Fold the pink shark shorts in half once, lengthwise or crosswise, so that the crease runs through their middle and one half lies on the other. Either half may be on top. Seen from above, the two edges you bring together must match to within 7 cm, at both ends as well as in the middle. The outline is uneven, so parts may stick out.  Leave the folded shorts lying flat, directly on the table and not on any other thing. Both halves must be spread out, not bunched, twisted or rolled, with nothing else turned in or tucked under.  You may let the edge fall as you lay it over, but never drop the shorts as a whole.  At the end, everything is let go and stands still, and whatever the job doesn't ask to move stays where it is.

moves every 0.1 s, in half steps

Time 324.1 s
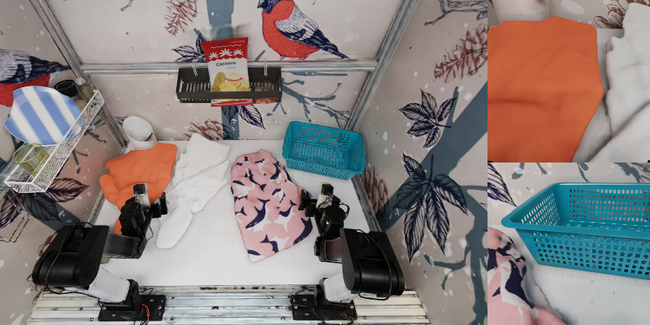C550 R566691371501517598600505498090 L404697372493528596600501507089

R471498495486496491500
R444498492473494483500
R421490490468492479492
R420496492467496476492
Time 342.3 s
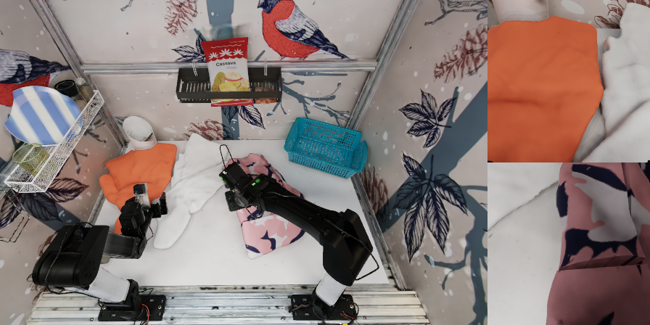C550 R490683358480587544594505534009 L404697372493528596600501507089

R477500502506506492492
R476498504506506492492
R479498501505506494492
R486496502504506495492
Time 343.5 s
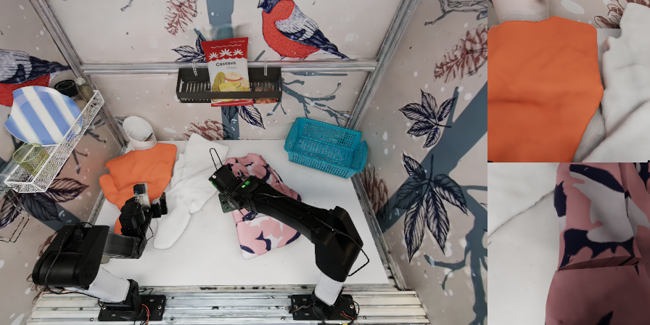C550 R487684358485586548595499531009 L404697372493528596600501507089

hold
hold
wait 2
R505524504502498492492
R510546507503496484492
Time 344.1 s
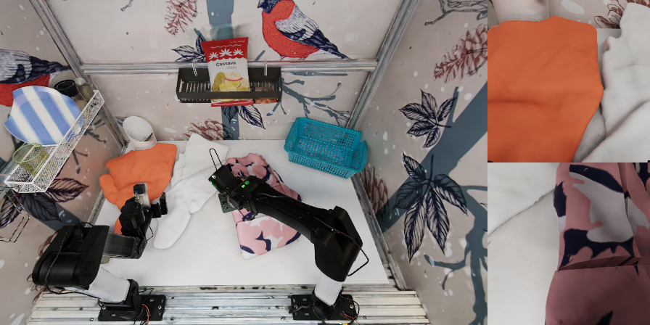C550 R487684358486586548595498531009 L404697372493528596600501507089

R515572511507494475492
R520592514508494468492
R517572510507494475492
R517570515509494476492
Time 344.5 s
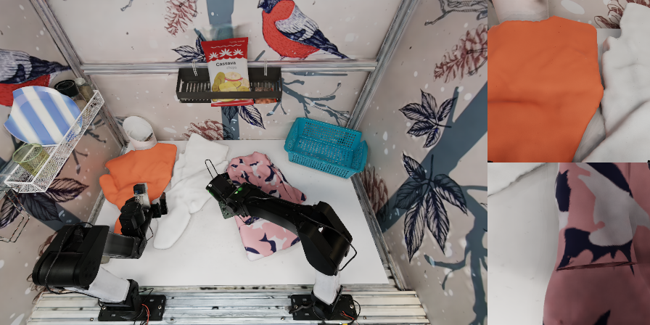C550 R489696359496587550594486532009 L404697372493528596600501507089

R516562514511492476492
R513556510509492480492
R513560506507492479492
R513554506507492479492
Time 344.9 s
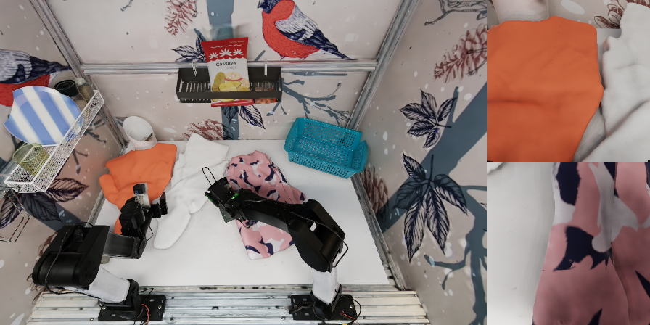C550 R490703361502585553591477533009 L404697372493528596600501507089

R515552507507494479492
R514542502504494482492
R515538500502494486492
R516534499501496487492
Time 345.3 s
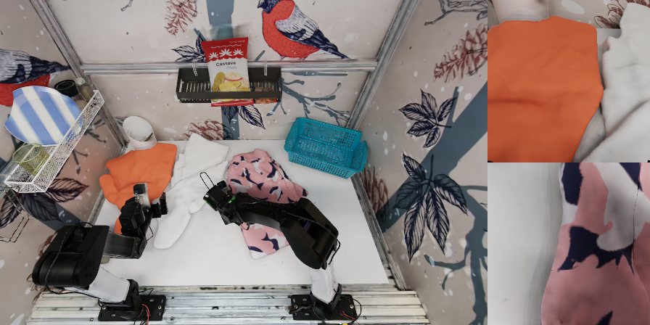C550 R490707362506583556590471533009 L404697372493528596600501507089

R515536496501496487492
R516540494500496487492
R517534492499496488492
R516532494498496490492
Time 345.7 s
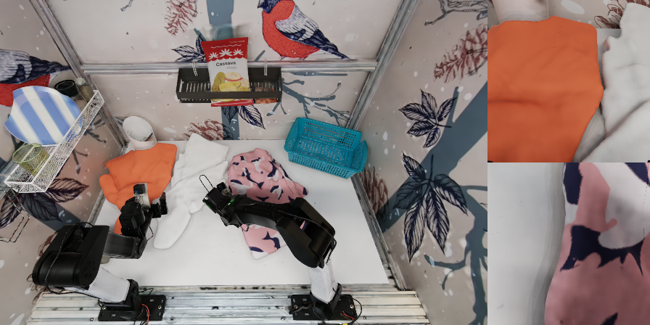C550 R490710362508582557589469533009 L404697372493528596600501507089

R517534492498496490492
R517534492498496490492
R517532492496496489492
R517526492495496491492
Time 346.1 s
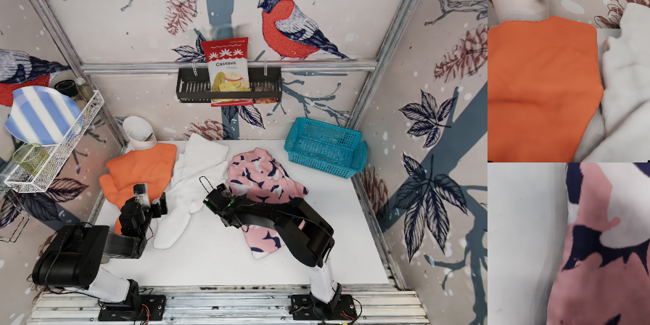C550 R490712363508582557589468533009 L404697372493528596600501507089

R517522492497496492492
R517520492497496492492
R517520492497496492492
R514516493496498494492
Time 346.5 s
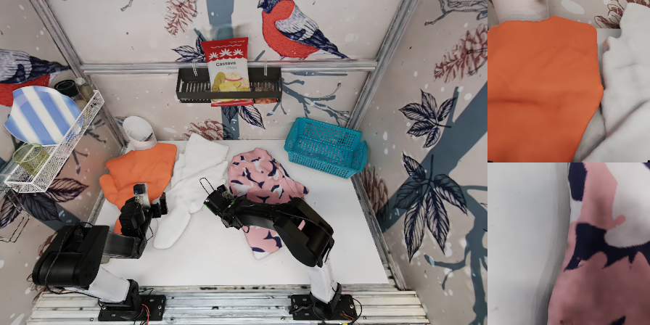C550 R490713362508581557588467534009 L404697372493528596600501507089

R511512494496498494492
R510510493
R508510493
R508508493
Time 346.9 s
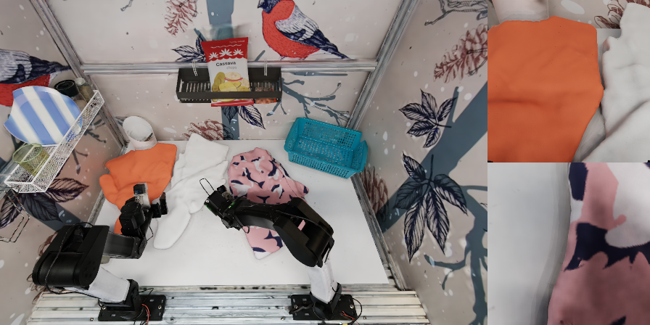C550 R491713362509581558587466535009 L404697372493528596600501507089

R507508494
R505508494
R505506494
R503506493
R503506495
R502506496
R502504496
R502504496
R502504496
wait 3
R503486499496500509492
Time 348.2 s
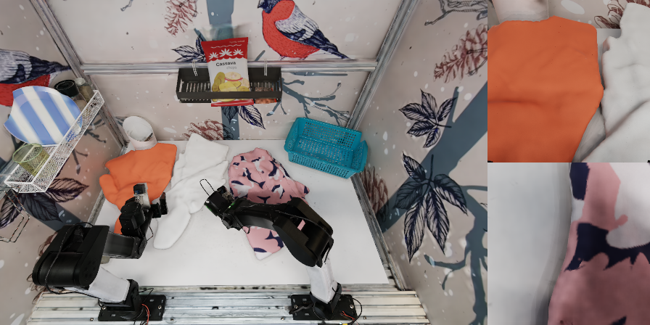C550 R491714362510582557587465536009 L404697372493528596600501507089

R504472500492500516492
R509454504489500524492
R517434510488500530492
R525422518489500537492
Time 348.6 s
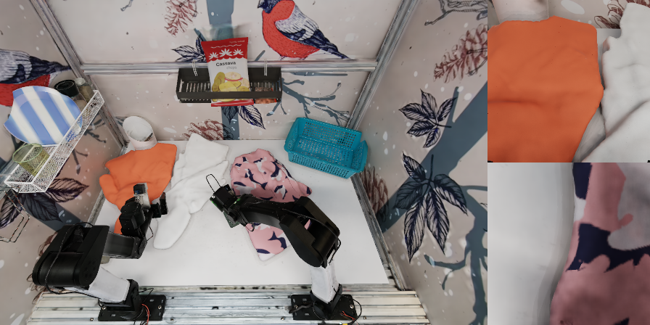C550 R495713360505588548589475538009 L404697372493528596600501507089

R526412525493500543492
R524406533496500547492
R524408538498498547492
R514420535501498540492
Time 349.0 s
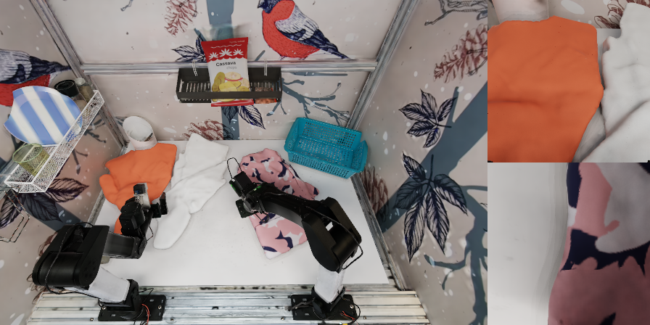C550 R503706363491592539593495536009 L404697372493528596600501507089

R504432529505496533492
R494440523510494527492
R491438524513494524492
R495434529516496523492
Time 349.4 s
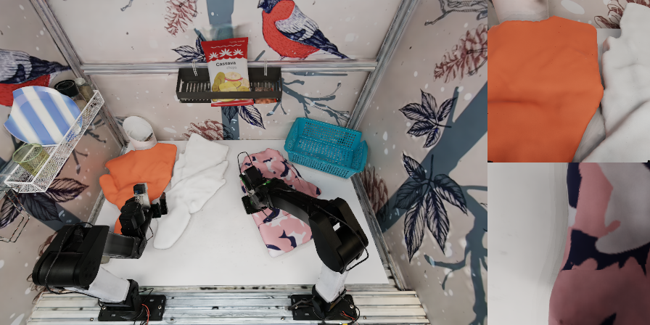C550 R505705363483593533593504536009 L404697372493528596600501507089

R496432533516498523492
R496432533518498519492
R492436532521498516492
R489436533522500515492
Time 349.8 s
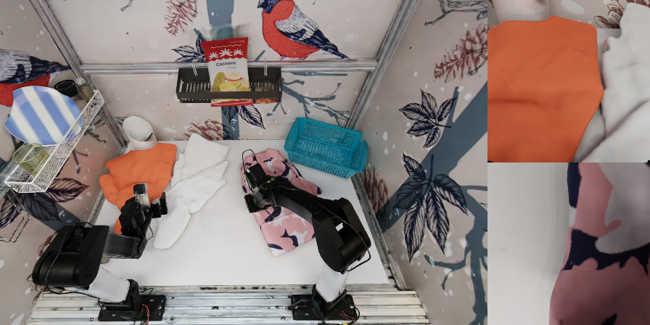C550 R507704363480593531593508536009 L404697372493528596600501507089

R487436533523500513492
R487438533523500513492
R487438533523500513492
R488438534523500513492
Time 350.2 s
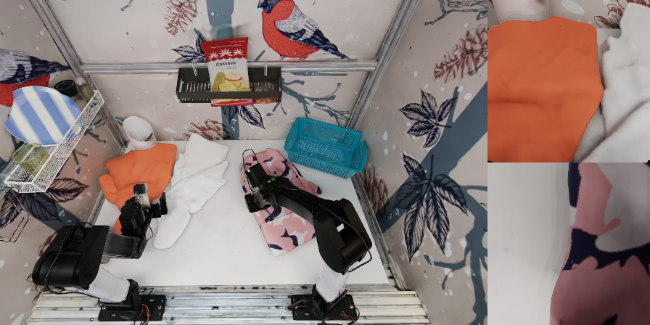C550 R507703364479593531593509536009 L404697372493528596600501507089

R487442533523500513492
R487454529519500511492
R487472523513498506492
R490484517507498503492
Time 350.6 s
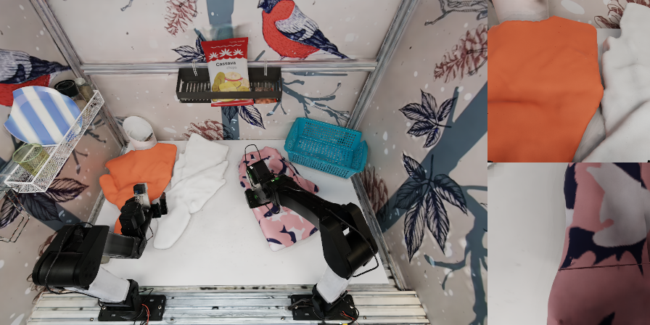C550 R506697367475589538593510537009 L404697372493528596600501507089

R493492510
R496498505
R500506500
R502506496
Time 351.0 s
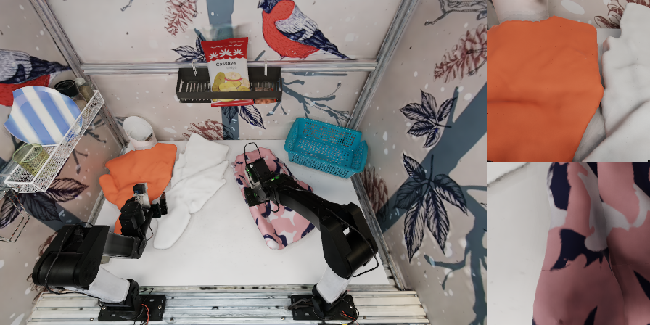C550 R505696368474588540592510537009 L404697372493528596600501507089

R502506496
R502506496
R502506496
R502506496
R502506496
R502506496
R502506496
R502506496
R502506496
R501506498
R501506498
R508482497497500503492
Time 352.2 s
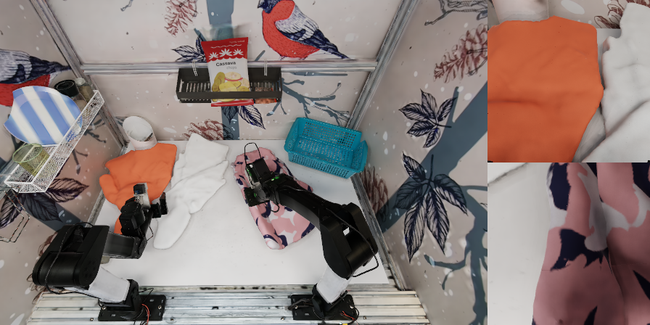C550 R505696368474588540592510537009 L404697372493528596600501507089

R515460496494500508492
R518432491492500512492
R517412483493500515492
R510398474493496519492
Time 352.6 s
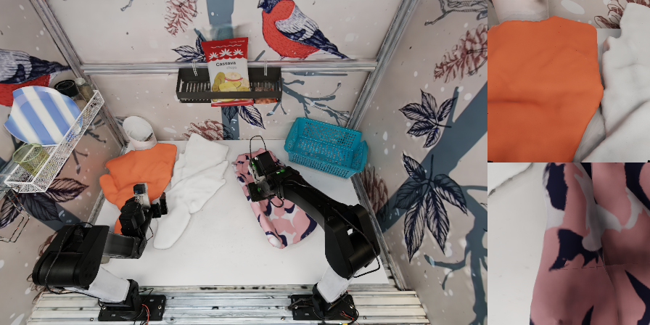C550 R507689368470588536592516536009 L404697372493528596600501507089

R506394468494496522492
R506400468492496523492
R504408467490496522492
R508418473488494525492
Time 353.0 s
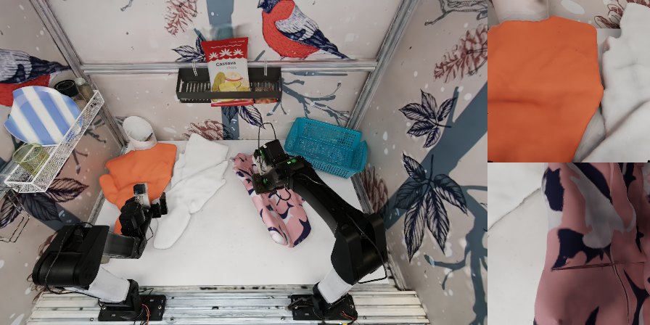C550 R508676366462587532590527535009 L404697372493528596600501507089

R515426478488494530492
R531444490487494532492
R535456496490492531492
R528466497494490528492
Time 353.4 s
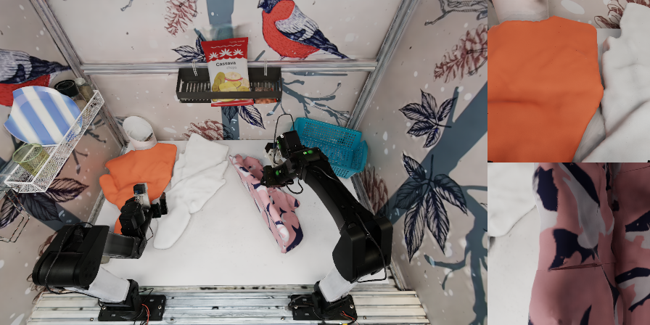C550 R515669367451583527586541530009 L404697372493528596600501507089

R516480499495488524492
R509488500495488520492
R508494502497490516492
R507496503498492514492
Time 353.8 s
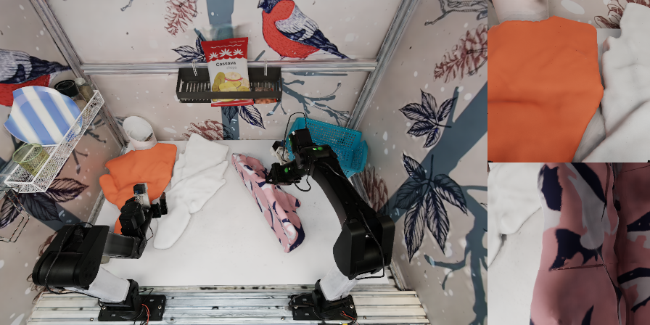C550 R519669368444580523582549530009 L404697372493528596600501507089

R505494503499492513492
R505496503499492513492
R505496503499492513492
R505496503499494513492
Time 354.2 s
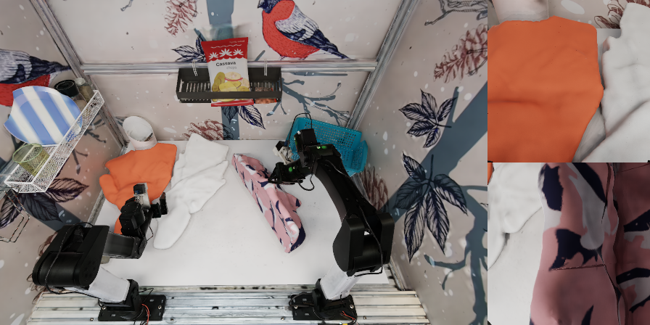C550 R521670369441578521580552530009 L404697372493528596600501507089

R501492503500494509492
R496490500501494507492
R494490499504494506492
R494490499504496506492
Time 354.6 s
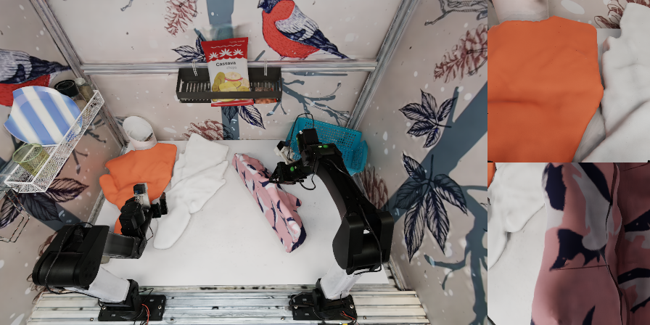C550 R522670369440577520579554530009 L404697372493528596600501507089

R494490499502496505492
R494490499502496505492
R496492500502496505492
R497494501
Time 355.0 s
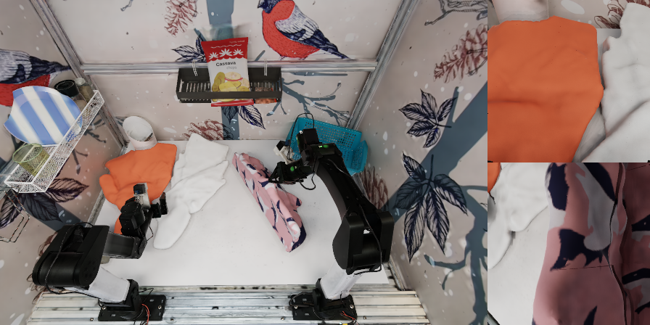C550 R521669369438576520577555531009 L404697372493528596600501507089

R499496502
hold
hold
hold
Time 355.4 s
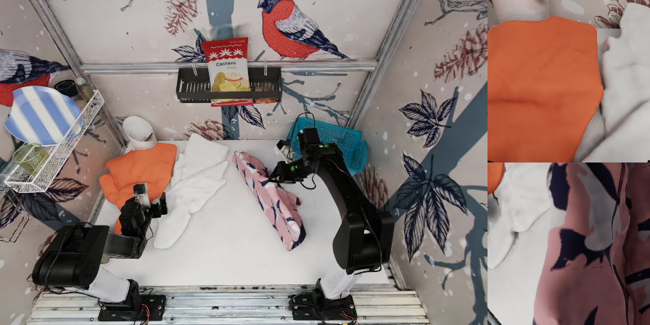C550 R521668369437575520576556532009 L404697372493528596600501507089

hold
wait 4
R524512511497500507492
R548524525495498515492
R548524525495498515492
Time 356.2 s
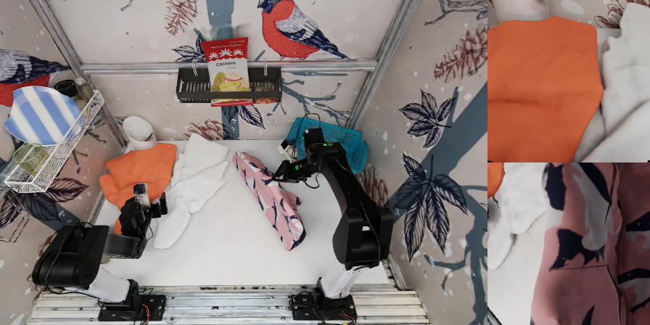C550 R526671372435573520575559530009 L404697372493528596600501507089

R549528523494496517492
R545526517494492517492
R543522516496492518492
R553530518494494517492
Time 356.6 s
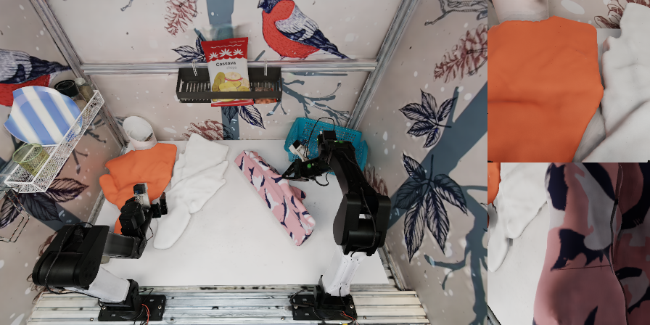C550 R536676377429568518570565528009 L404697372493528596600501507089

R555534515492494516492
R549534514492494516492
R550540512492494516492
R550542510491494515492
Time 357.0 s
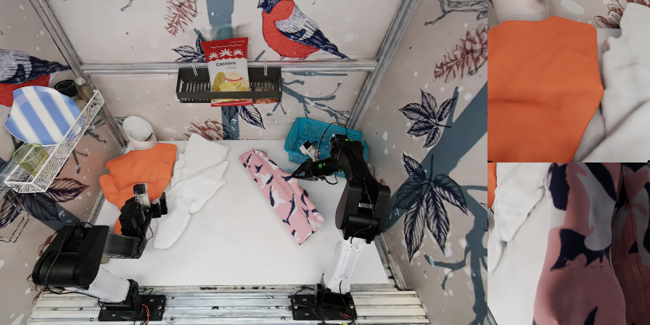C550 R546682383425564517566570527009 L404697372493528596600501507089

R543538507491494514492
R536540503493494510492
R526538497494494508492
R520534496495496506492
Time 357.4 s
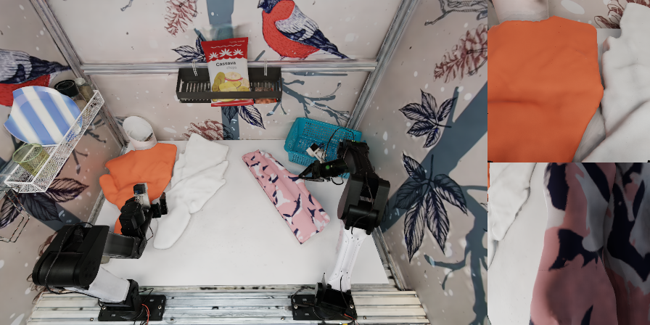C550 R554689386423562515563572528009 L404697372493528596600501507089

R516530494493498506492
R510528493493498506492
R504526491494498504492
R499524488494498504492
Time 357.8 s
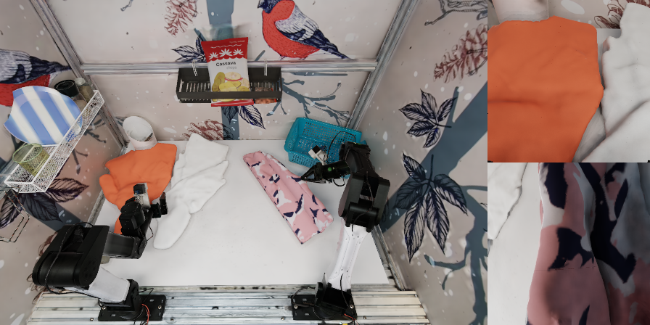C550 R557693387423561515563572528009 L404697372493528596600501507089

R498524490494498504492
R498530490491500505492
R498534490491500505492
R499534488491500505492
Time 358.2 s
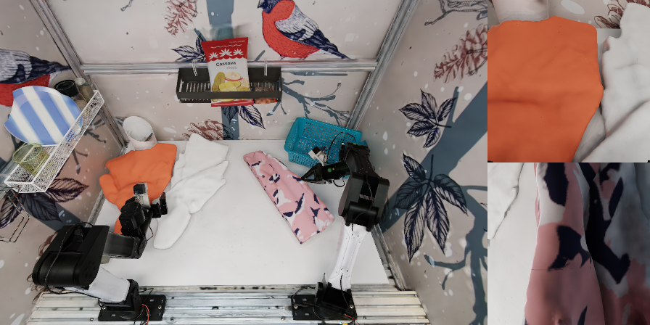C550 R557695388423561515563572529009 L404697372493528596600501507089

R497528488491500505492
R496524485491500505492
R494522484491500505492
R492520483491498505492
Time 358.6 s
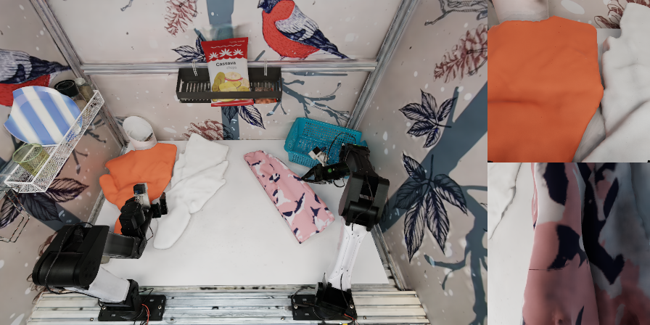C550 R558696388423561516563572529009 L404697372493528596600501507089

R492520483489498504492
R492518483489500504492
R492516483489500504492
R493512486492500503492
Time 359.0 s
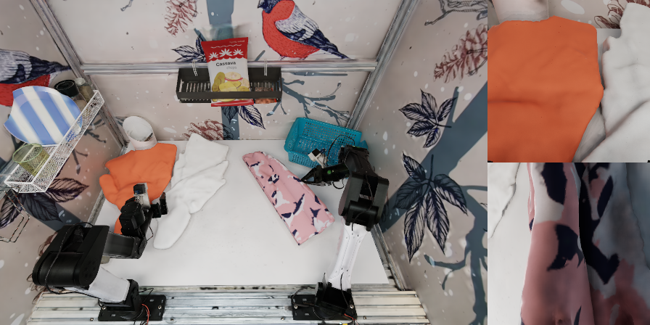C550 R557698387422560515562573528009 L404697372493528596600501507089

R497506492493500501492
R498504495
R498502495
R498500495
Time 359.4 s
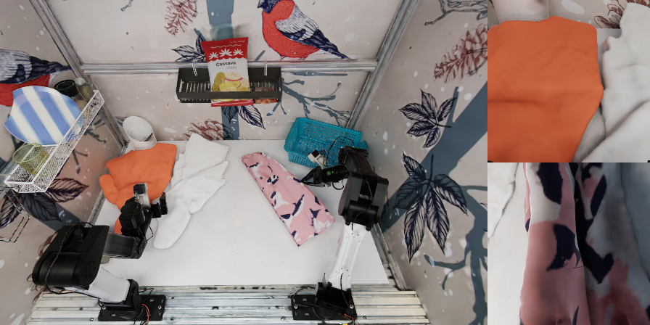C550 R557698387421560514561574527009 L404697372493528596600501507089

R500498496
hold
hold
hold
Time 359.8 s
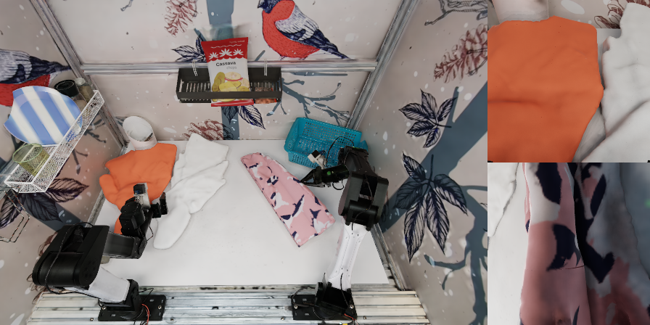C550 R557698386421560513561575526009 L404697372493528596600501507089

hold
hold
hold
R501500503501500498528
R501500503501500498527
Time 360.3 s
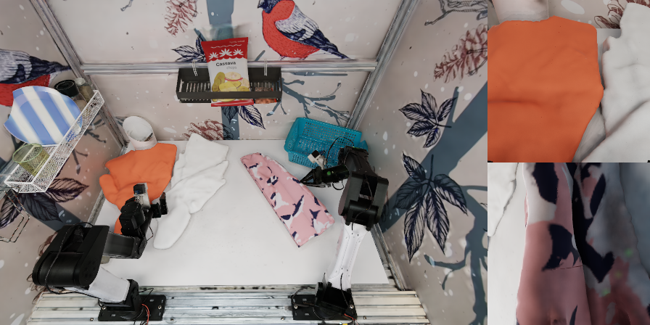C550 R557698386421560513561575526025 L404697372493528596600501507089

R501500503501500498521
hold
hold
hold
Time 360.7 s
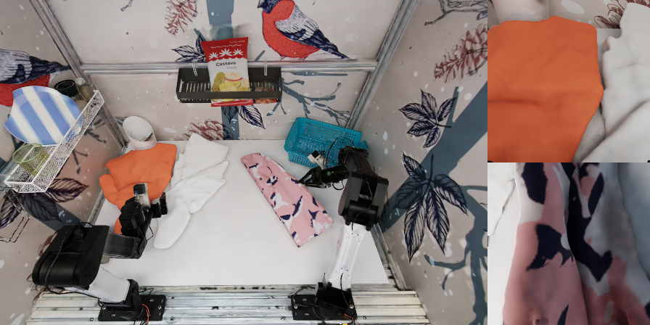C550 R557698386421560513561575525036 L404697372493528596600501507089

R525482503503500499505
R548468500503500499505
R566442495505500494507
R571428485506498487505
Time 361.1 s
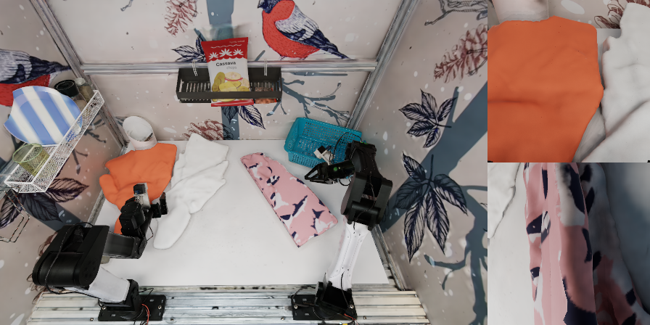C550 R564692388423562516564572527043 L404697372493528596600501507089

R543446478502496490500
R514472480500494496500
R496498480496494500500
R497500488
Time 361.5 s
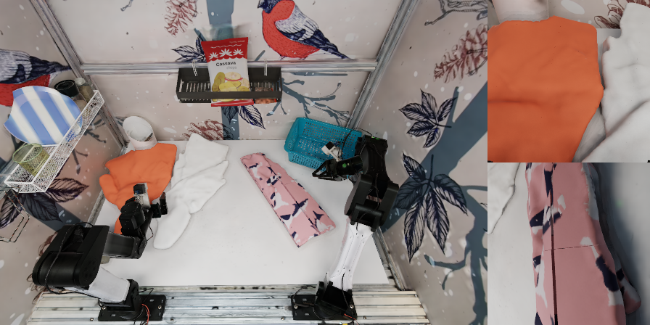C550 R569687386426565516566570527044 L404697372493528596600501507089

R497500492
R498500495
R497500497
hold
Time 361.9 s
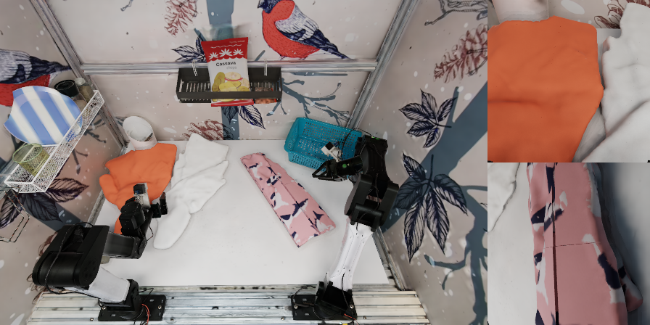C550 R569687386425565515566569528044 L404697372493528596600501507089

hold
R503494499510494489500
R504488500517486477500
R508478512527480466500
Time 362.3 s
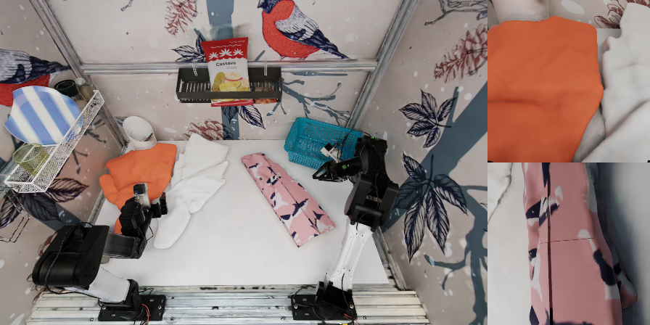C550 R569689385428568513568567531044 L404697372493528596600501507089

R509462524535476459500
R507452536542474453500
R509448546544474452500
R510454549542476451500
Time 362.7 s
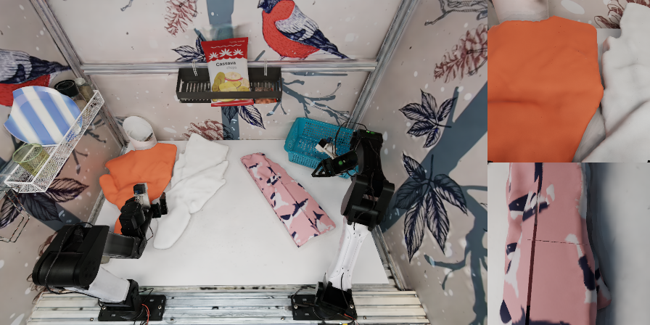C550 R569687389439578514573548549044 L404697372493528596600501507089

R511462552541478451500
R513468552536478451500
R514468555536478451500
R514468560536480451500
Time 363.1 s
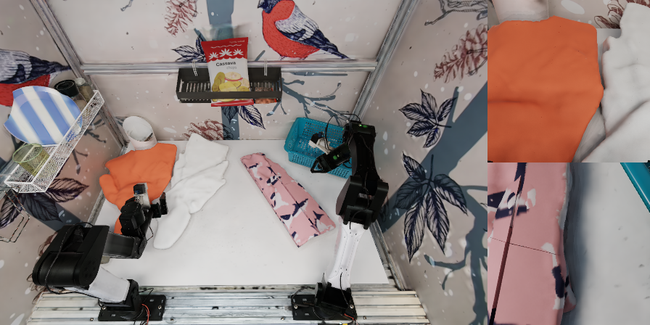C550 R569685394455588518574525563044 L404697372493528596600501507089

R512480559532480451500
R512486559527480451500
R515484562527480451500
R515496562525480452500
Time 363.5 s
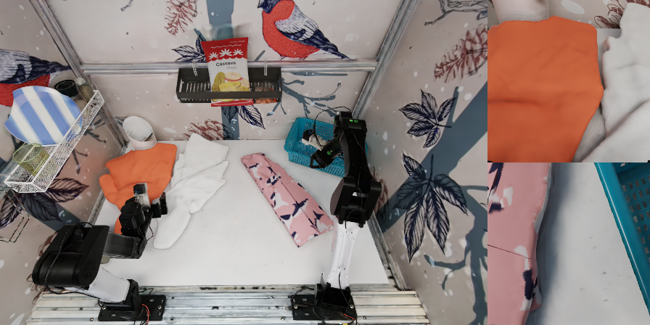C550 R569683400473593523568502573044 L404697372493528596600501507089

R516514560517480453500
R517522559515482454505
R515518558514482456505
R516508547512486464500
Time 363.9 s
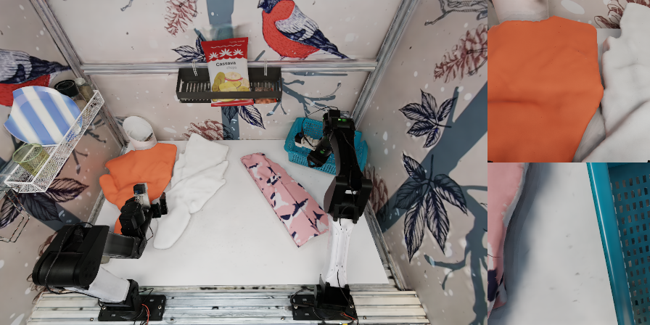C550 R569687405489597523558487581048 L404697372493528596600501507089

R514502546513488468500
R514502542513490473500
R512506536510490474500
R508506535511490476500
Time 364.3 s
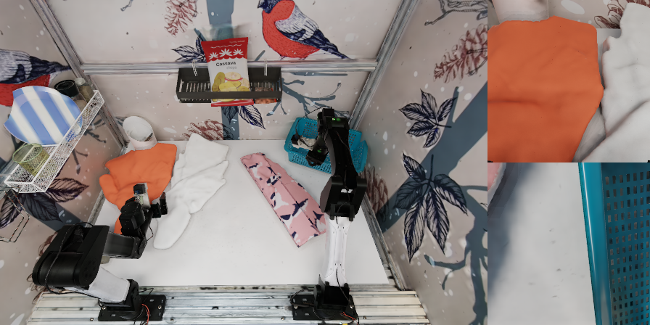C550 R570688408500597524550479584048 L404697372493528596600501507089

R507506536511486472500
R506506538511482467500
R506508534509486471500
R504510529508492482500
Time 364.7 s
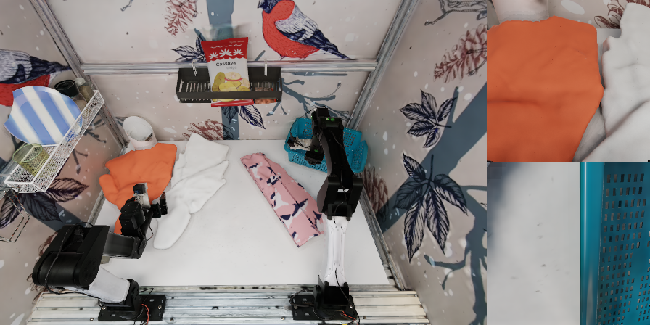C550 R570688410509596527539472588048 L404697372493528596600501507089

R507510523507498490500
R508508521507500494500
R506502520509502495500
R506502520509502495500
